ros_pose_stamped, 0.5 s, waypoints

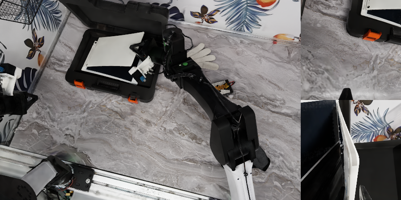R 486 164 138, 26 91 -32, 0 33 94, 19. L 217 438 150, 55 -16 -82, 10 -96 26, 0. Camera 93 9 752, 32 8 -94, 23 -97 0
right_pose: {position: {x: 0.4855, y: 0.1640, z: 0.1383}, orientation: {x: 0.074, y: 0.810, z: 0.572, w: 0.108}}
right_gripper: {position: 0.0191}
left_pose: {position: {x: 0.2170, y: 0.4380, z: 0.1505}, orientation: {x: 0.951, y: 0.085, z: 0.277, w: 0.111}}
left_gripper: {position: 0.0000}

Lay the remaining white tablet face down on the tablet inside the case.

right_pose: {position: {x: 0.4843, y: 0.1555, z: 0.0876}, orientation: {x: 0.149, y: 0.872, z: 0.451, w: 0.116}}
right_gripper: {position: 0.0399}
left_pose: {position: {x: 0.2265, y: 0.4414, z: 0.1566}, orientation: {x: 0.938, y: 0.145, z: 0.292, w: 0.116}}
left_gripper: {position: 0.0150}
